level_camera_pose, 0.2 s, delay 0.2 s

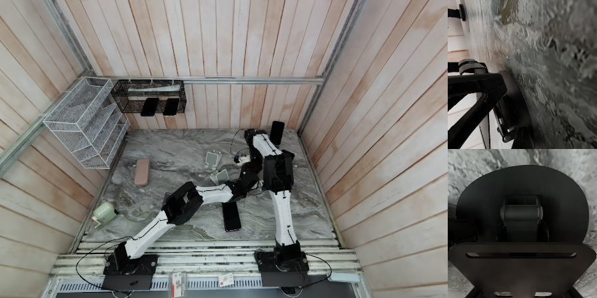R 183 864 581, 18 98 -5, 14 2 99, 57. L 132 877 547, 28 50 82, -17 86 -47, 0. Camera 888, 0 77 64, 100 0 0
R546716395518598495514502599057 L533719387528550582483586453000

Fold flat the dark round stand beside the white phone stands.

R545724392522597488514509599016 L531726385525556579477583449000
